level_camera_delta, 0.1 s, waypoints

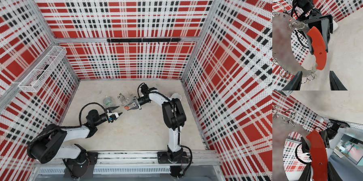R -64 701 417, -90 25 -35, 43 49 -76, 29. L -127 709 401, 84 8 54, 35 67 -65, 49. Camera 875, -1 77 64, 100 1 0

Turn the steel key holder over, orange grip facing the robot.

R500494499502500501471 L501500500500500500501
